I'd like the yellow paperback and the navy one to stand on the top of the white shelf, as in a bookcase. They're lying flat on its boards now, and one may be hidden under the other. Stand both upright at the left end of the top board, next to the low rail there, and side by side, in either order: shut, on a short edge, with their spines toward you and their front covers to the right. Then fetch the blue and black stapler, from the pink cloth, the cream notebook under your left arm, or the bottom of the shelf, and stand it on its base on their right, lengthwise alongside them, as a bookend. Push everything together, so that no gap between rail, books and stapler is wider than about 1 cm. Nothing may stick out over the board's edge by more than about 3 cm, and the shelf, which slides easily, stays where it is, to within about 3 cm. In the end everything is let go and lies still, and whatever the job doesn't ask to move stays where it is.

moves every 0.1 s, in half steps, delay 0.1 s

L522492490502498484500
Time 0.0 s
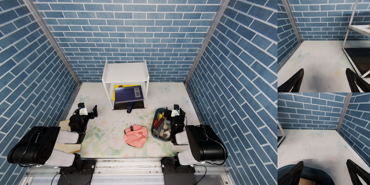C550 R569673356518521596598488484093 L407670358496516599600501504093

L546482480504498470500
L564474472505496456492
L562474467504492450492
L551482467501488447492
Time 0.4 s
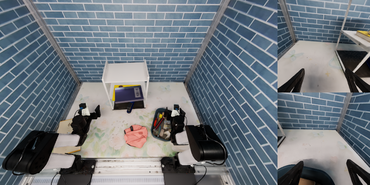C550 R569673356518521596598488484093 L416666355501513599599488500088

L546492465498486446500
L545494467498484446494
L545492467498484446495
L544490470498482446494
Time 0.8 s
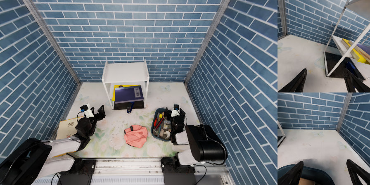C550 R569673356518521596598488484093 L429662350504510599593463500079

L543484475500482445500
L546478480502480445494
L548474486504480444495
L551476487505482446495
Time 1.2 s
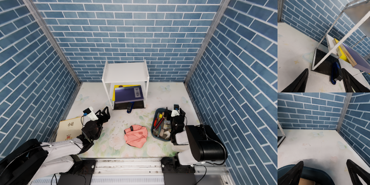C550 R569673356518521596598488484093 L440659345505509599580440502072

L551484487503482446500
L552484488505482446500
L555478491506482443500
L556476493508484442494
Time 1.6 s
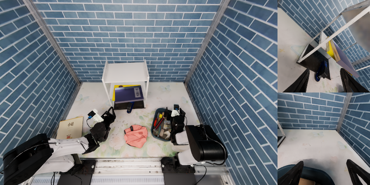C550 R569673356518521596598488484093 L452657343504507600563422503068

L559476494508484442494
L561480495508484442494
L563482494508486442500
L559482494507488445500
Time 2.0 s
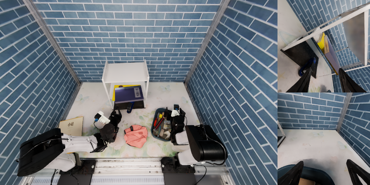C550 R569673356518521596598488484093 L464654342501504600540408503061

L548484495505488452500
L538486497504488459500
L523494499503490472500
L519500498501492478495
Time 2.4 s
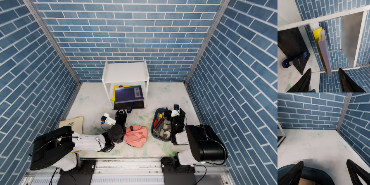C550 R569673356518521596598488484093 L473651341499501600518402501060

L517500499501494482495
L523498497501496482500
L523500497501496487500
L521502498501496487500
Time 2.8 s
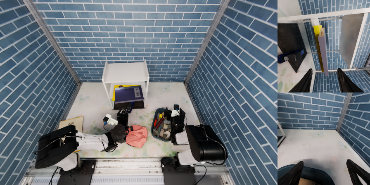C550 R569673356518521596598488484093 L476651341497500600508400500055

L519502498502496488500
L519500498502496488500
L516500497500498491500
L511500500499498494500
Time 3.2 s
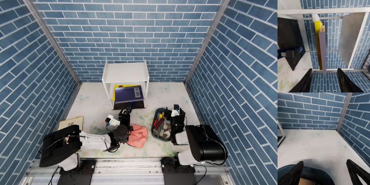C550 R569673356518521596598488484093 L479650341496500600502400500055

L506502499
L504506500
L504506498
L504506498
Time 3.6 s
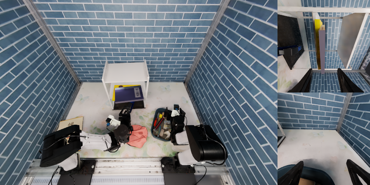C550 R569673356518521596598488484093 L480650341495499600498400499055

L504506498
L503508501
L502506499
hold
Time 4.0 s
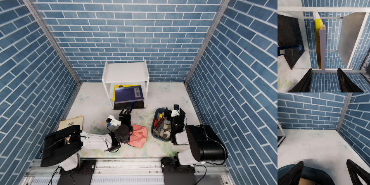C550 R569673356518521596598488484093 L480650341495500600499400500055

hold
hold
hold
L493500529502500499490
L487502556502500499490
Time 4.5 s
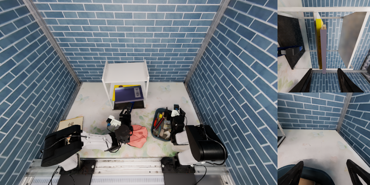C550 R569673356518521596598488484093 L480651341495500600500400500053

L487502565502502499494
L491498565502504499494
L502494554502508499494
L507494547502508499500
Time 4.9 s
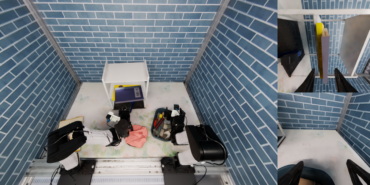C550 R569673356518521596598488484093 L478652349492500600500400500042

L505498541500506500500
L504500535501506502500
L504502529
L503502527
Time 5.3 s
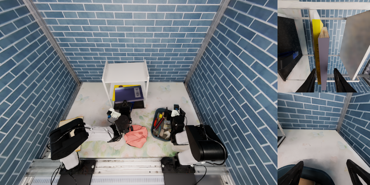C550 R569673356518521596598488484093 L478651355493500600499400500040

L500500526
L500498526
L499500527
L500502520
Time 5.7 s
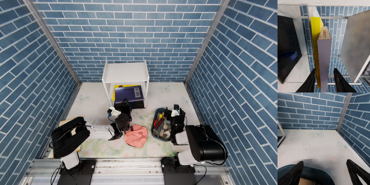C550 R569673356518521596598488484093 L478651358494500600498400499040

L499502513
L500502509
L500500509
L500500509
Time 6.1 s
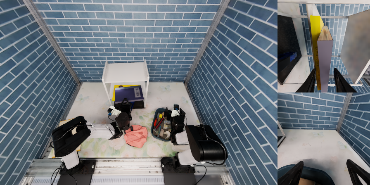C550 R569673356518521596598488484093 L478651359494500600499400500040

L500500509
L499500507499502503460
L500500504499502503460
L501500502499500503483
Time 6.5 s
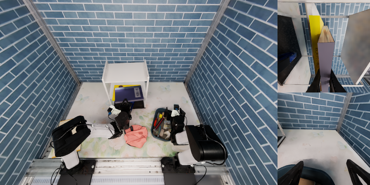C550 R569673356518521596598488484093 L478651360495500600499400500017

L501500502498500501484
L500500500498500501484
L500500500498500501484
hold
hold
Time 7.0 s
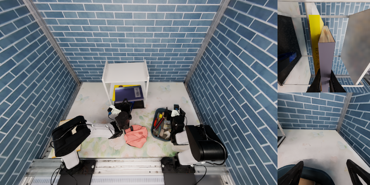C550 R569673356518521596598488484093 L478651360495500600499400500017

hold
hold
L496494495498500505490
L492486492495500509490
L485468470498496510490
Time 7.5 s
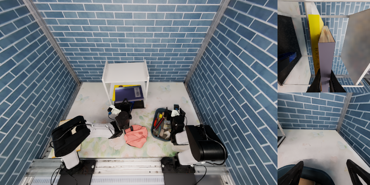C550 R569673356518521596598488484093 L478651360495500600499400500017

L478456449500492509490
L480460424502490510490
L485466406503490507490
L488470416504490505490
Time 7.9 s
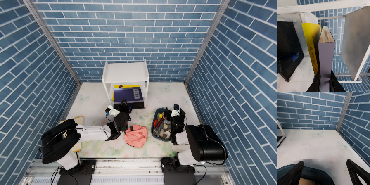C550 R569673356518521596598488484093 L477648354495503600508400504017

L488472416505492507490
L486474412503494512490
L486476423504494509490
L485466430500496520490
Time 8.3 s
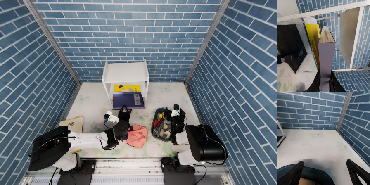C550 R569673356518521596598488484093 L478646341497503600516401504017

L484456439499498529490
L477428451498498540490
L474408465498498546490
L469386483498494546490
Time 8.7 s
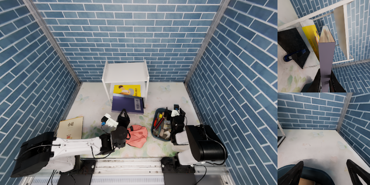C550 R569673356518521596598488484093 L478640332501505600533406505017

L467372490499494544490
L465366494500494541490
L464368492501496543490
L465370494499496544490
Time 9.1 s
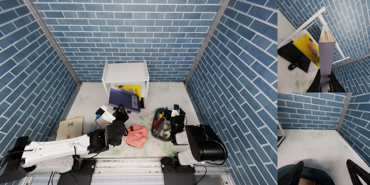C550 R569673356518521596598488484093 L475623331500508600557418506017

L463370496499496544490
L462370497499496544490
L461370495499498544490
L459370496499498544490
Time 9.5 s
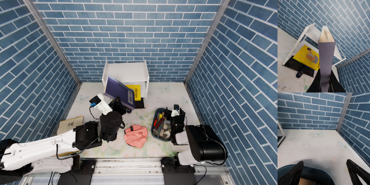C550 R569673356518521596598488484093 L472605331500510599576435507017

L461370495501498543490
L471378504501500543490
L483388512502502540490
L488404532503504538490
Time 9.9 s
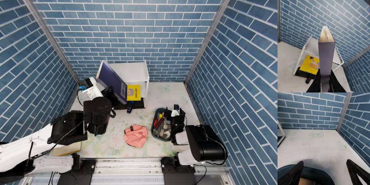C550 R569673356518521596598488484093 L467585331500511599589454505017

L489416546503506532490
L487436567505504526490
L490448576506504519490
L495460568509506511490
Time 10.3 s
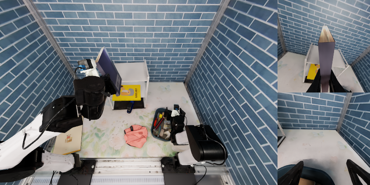C550 R569673356518521596598488484093 L464576339499514599596474504017

L497464569510506509490
L496460571513506505490
L490450578516502502490
L488446584520500500490
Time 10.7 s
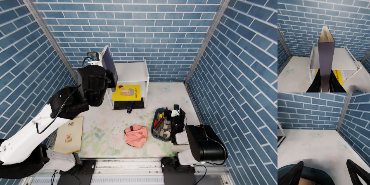C550 R569673356518521596598488484093 L462579351499519598599490503017

L489444585520502500490
L491448585520502500490
L489448585520500500490
L488450582521498498490
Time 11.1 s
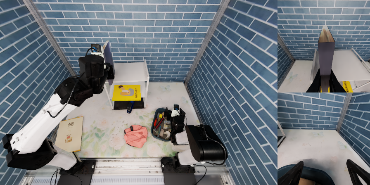C550 R569673356518521596598488484093 L458579365497520598600499503017

L489450575522496495490
L486454558523496492490
L488458547523496488490
L491458530523498488490
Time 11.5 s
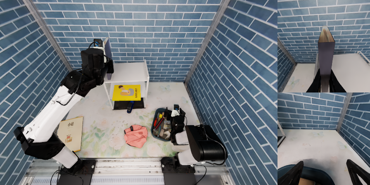C550 R569673356518521596598488484093 L455580375496520598600504504017

L490462528522498486490
L492468527522498486490
L493470525522496486490
L492472523520496487490
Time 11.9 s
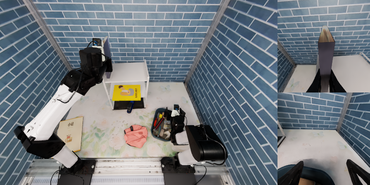C550 R569673356518521596598488484093 L453580379496519598600504503017

L490474517517496488490
L487476516515494489490
L486480517516494491490
L487484516514494492490
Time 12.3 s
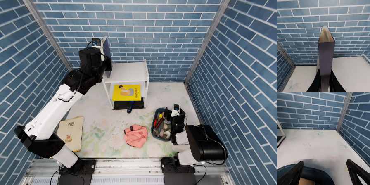C550 R569673356518521596598488484093 L452580381496517598600502503017

L489482514514494492490
L491482510512494493490
L492482508512494493490
L492482508512494493490
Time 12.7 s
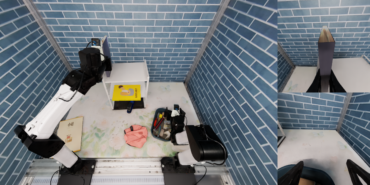C550 R569673356518521596598488484093 L452581381496517599600502504017

L492482508512494493490
L492480508512494493490
L493480505510494493490
L493480503510496493490
L494480502510496493490
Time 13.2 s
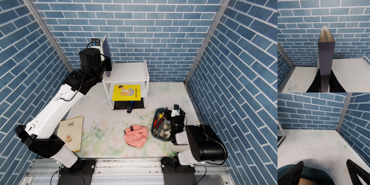C550 R569673356518521596598488484093 L452581382496516599600501504017

L494480502508496494490
L495478498508498494490
L497478497507498495490
L501478497507500495490
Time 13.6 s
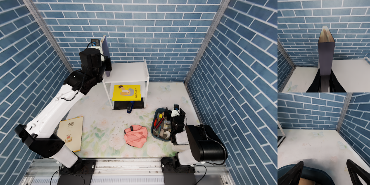C550 R569673356518521596598488484093 L451581383494515599600501506017

L503478497507500495490
L503480497507502495490
L503480497507502495490
L505482496505502496490
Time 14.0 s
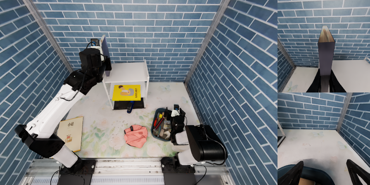C550 R569673356518521596598488484093 L450581383493514599600501507017

L503484497
L503488497
L504496498
L506506499
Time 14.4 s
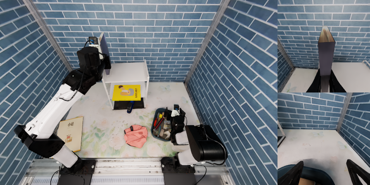C550 R569673356518521596598488484093 L450578383493512599600498507017

L504506500
L503506501
L499512503
L497516503
L496518502
L494522502
L489518500
L488506497
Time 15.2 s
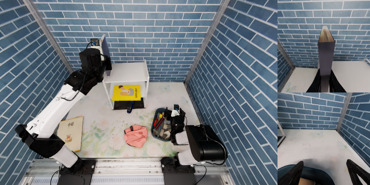C550 R569673356518521596598488484093 L451581384494513599600499506017

L486504493
L486510493
L487510495
L487514495
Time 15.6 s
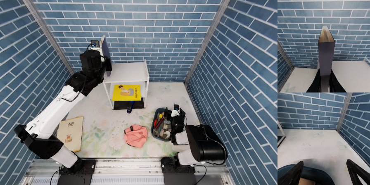C550 R569673356518521596598488484093 L451582384494512599600498506017

L489520496
L489518496
L489524496
L490528498
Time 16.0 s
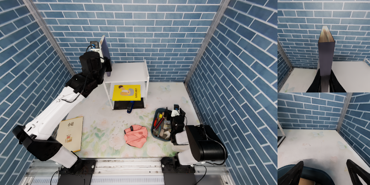C550 R569673356518521596598488484093 L450582383494510599600497506017

L490528498
L491534500495498504490
L492540501493500505490
L493540503492500506490
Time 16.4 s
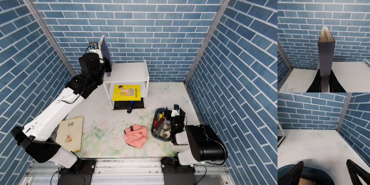C550 R569673356518521596598488484093 L450582383494508599600496506017

L495542504490500507490
L495542504490498507490
L495540504490498507490
L496540506488500507490
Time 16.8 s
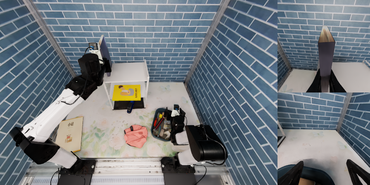C550 R569673356518521596598488484093 L450582382494507600600495506017

L496540506488500507490
L496540506488500507490
L496540506488500507490
L500500500500500500490
